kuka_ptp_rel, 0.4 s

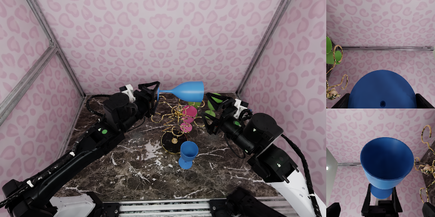R joints 31 45 61 -17 0 90, 254 -149 437, 85 53 -2, -3 0 -100, 93. L joints -42 73 72 1 -5 -89, 331 25 432, 79 -61 -2, 2 -2 100, 74. Camera -102 16 858, 64 -2 -77, -3 -100 0

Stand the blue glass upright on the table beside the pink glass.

R: PTP_REL {A1 -0.31, A2 2.00, A3 -0.28, A4 2.11, A5 -0.27, A6 0.59}
R: GRIP(93.6)
L: GRIP(62.3)
